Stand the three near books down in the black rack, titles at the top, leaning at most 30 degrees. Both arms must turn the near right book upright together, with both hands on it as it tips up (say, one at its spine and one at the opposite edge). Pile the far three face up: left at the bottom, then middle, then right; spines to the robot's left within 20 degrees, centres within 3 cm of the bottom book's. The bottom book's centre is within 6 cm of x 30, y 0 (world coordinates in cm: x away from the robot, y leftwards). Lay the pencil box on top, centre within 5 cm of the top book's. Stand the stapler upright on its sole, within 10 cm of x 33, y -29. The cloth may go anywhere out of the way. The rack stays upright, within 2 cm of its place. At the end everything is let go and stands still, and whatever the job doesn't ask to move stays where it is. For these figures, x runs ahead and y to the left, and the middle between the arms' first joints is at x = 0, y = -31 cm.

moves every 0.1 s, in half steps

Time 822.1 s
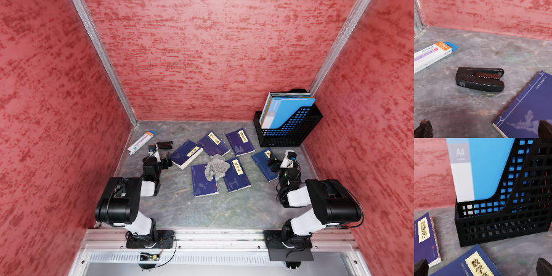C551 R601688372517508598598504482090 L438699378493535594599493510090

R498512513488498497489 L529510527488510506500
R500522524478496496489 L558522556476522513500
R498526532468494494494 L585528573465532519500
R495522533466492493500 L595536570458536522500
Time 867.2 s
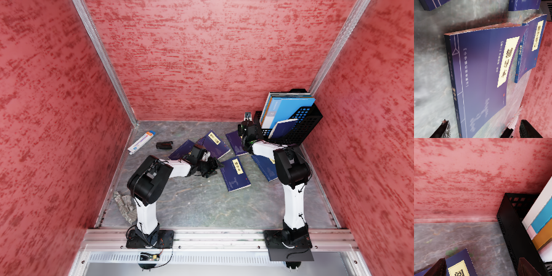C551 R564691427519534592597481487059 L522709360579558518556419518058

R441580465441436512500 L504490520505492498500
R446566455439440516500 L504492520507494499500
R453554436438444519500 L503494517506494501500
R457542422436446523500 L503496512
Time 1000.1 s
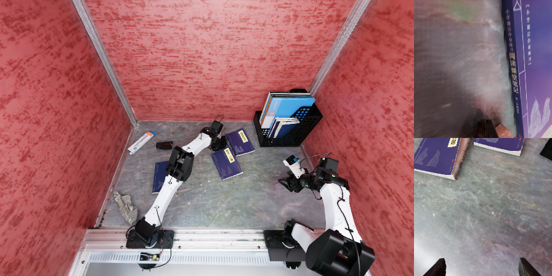C551 R594687338461575554582501558059 L534723407554581524582444506000

L494512457480504510500
L488502465479504512500
L496470489488504506500
L506438512499502497500
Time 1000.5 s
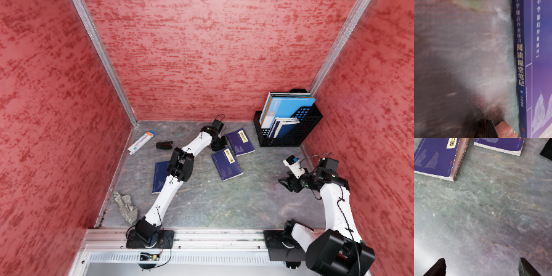C551 R594687338461575554582501558059 L533721406551584519584447508000

L506442510
L503458499
L500488487494502499500
L497504483491502500500
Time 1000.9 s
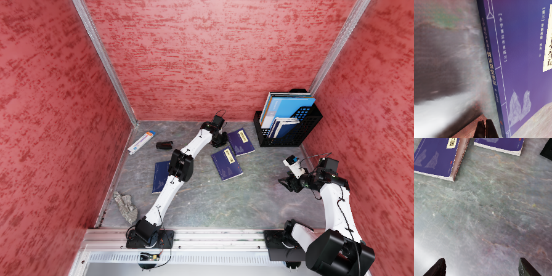C551 R594687338461575554582501558059 L535715407552582522583445506000

L499500488494502499500
L501498489
L502498492
L503496495
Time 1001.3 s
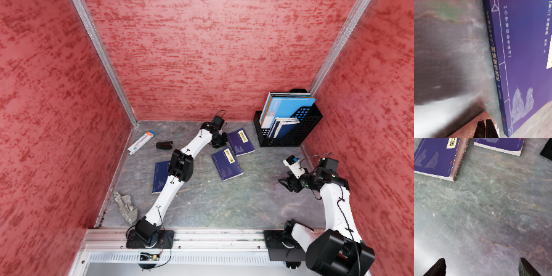C551 R594687338461575554582501558059 L534716406552583519584446507000

L503494499
L502494501
L501494503
hold
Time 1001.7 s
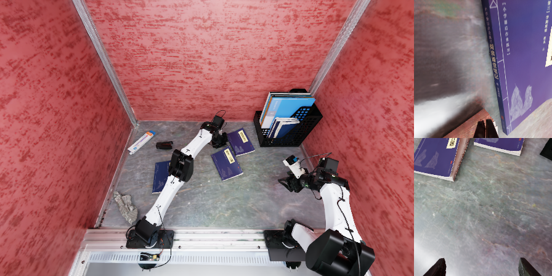C551 R594687338461575554582501558059 L535715406553583518583445507000

hold
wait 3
R494500522493482488520 L452478513507508503500
R490498544487466476520 L405458524512514508500
R484498566483452465511 L363436528517518510500
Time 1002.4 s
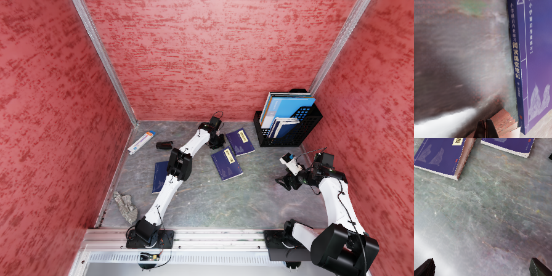C551 R592687342460579546575500566079 L527719406550585515585448505000

R488504572484448459500 L344398535525522508500
R480514566486446456500 L346382518529526505500
R477520562486444454500 L359386499531532506500
R471528561486442454500 L365406476525536508500
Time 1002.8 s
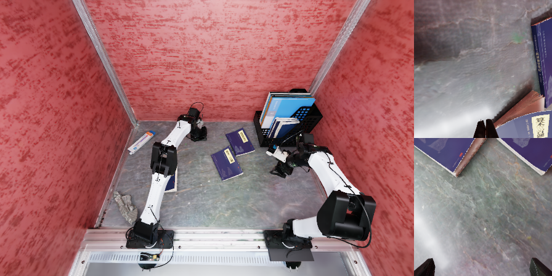C551 R586689355465589529551493586079 L500706411549585521587452493000

R467534560486442454500 L370418467525536508500
R460540556486442454500 L368426455524536509500
R455542554486442456500 L365426445524536509500
R451548548487440456500 L370424434527536508500
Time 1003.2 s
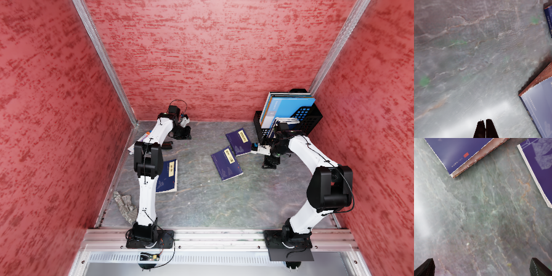C551 R577695366477596514520491597079 L476698405548585522587457477000

R447552546488440455500 L376424426528538507500
R443558537488440455500 L384430409528538507500
R438560533488438455500 L391434404528538507500
R434564526490438455500 L402444389528538507500
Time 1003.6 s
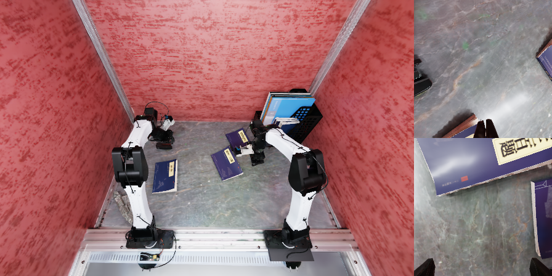C551 R563704374493600506487493599079 L454690392548584525585464461000

R434566522490438455500 L411448385530538507500
R464546510492456465500 L425456378530538507500
R496524500493476477500 L435462376532538506500
R519504493494490484500 L451470375532538506500
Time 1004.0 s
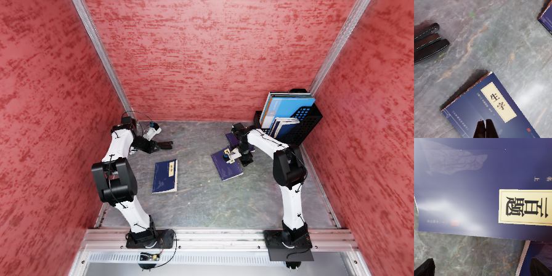C551 R554711376504600503465498594079 L439685374547583530580474446000

R526498497496496489500 L461476373532538506500
R519498498495498491500 L475482375534536507500
R515500496494498493500 L484488375534536507500
R512500497496498494500 L498496377534534507500
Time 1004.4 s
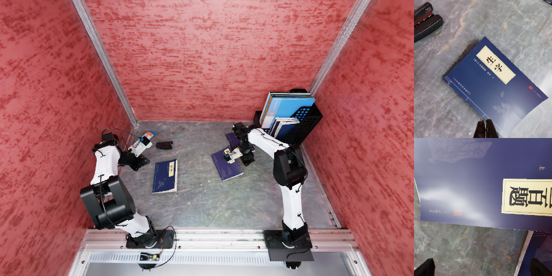C551 R555710376507600503464499593079 L431685354547580536573487433000

R509506495495498496500 L507500382533534509500
R505508494 L516498419524528505500
R502508496 L520492458517520501500
R500504500 L519488487511514496500
